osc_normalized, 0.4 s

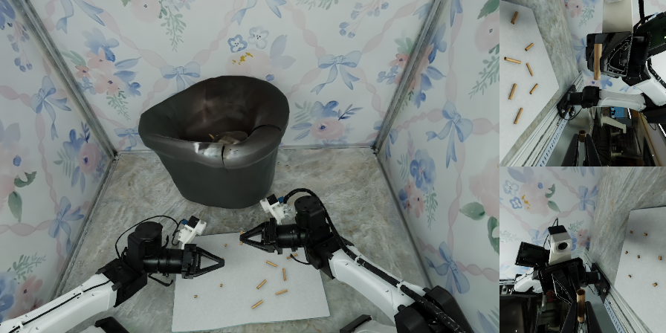R 223 -32 210, 7 97 -22, 14 -23 -96, 6. L 165 35 193, 4 -97 -23, -18 -24 95, 6. Camera -115 -73 876, 66 3 -75, 0 -100 -4

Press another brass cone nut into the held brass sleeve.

[-0.011, 0.082, 0.053, 0.105, -0.059, 0.042, 1.00, 0.044, -0.052, 0.071, -0.109, -0.017, -0.018, 0.95]
